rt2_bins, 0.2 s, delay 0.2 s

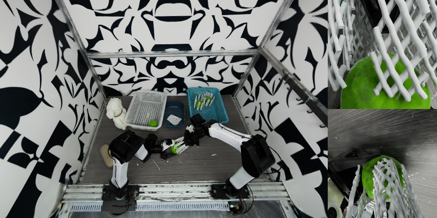R 249 -58 94, -7 58 -81, -25 -80 -55, 9. L 242 -3 25, 12 -93 -35, -99 -13 1, 65. Camera -127 63 907, 63 0 -78, -1 -100 0

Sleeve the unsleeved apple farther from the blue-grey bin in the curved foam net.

0 129 130 127 128 116 143 228 128 128 128 128 128 128 90
